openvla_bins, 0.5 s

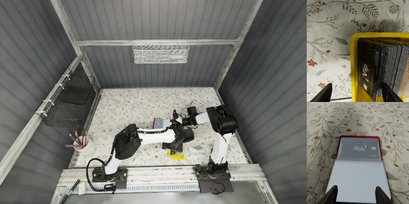R 139 173 963, -87 23 43, 12 -76 64, 52. L 118 295 809, 1 55 84, 98 14 -11, 74. Camera 876, -1 -64 -77

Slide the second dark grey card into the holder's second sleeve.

128 128 128 127 128 128 139 128 127 128 128 127 128 196
